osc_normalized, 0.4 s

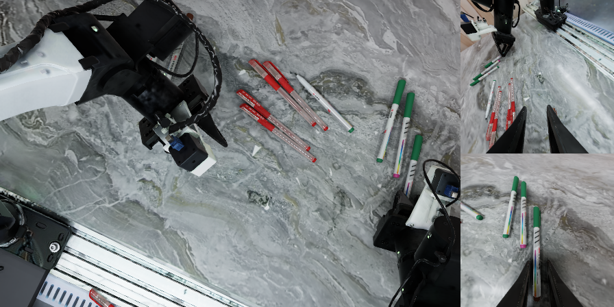R 288 -251 14, 69 10 -72, 14 -99 -1, 24. L 227 57 99, -20 -76 -61, -86 43 -26, 29. Camera 145 -10 746, 13 6 -99, 41 -91 0

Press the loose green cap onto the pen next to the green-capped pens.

[0.004, -0.001, 0.014, 0.004, -0.013, 0.007, 0.47, 0.000, 0.000, 0.000, 0.000, 0.000, 0.000, 0.35]
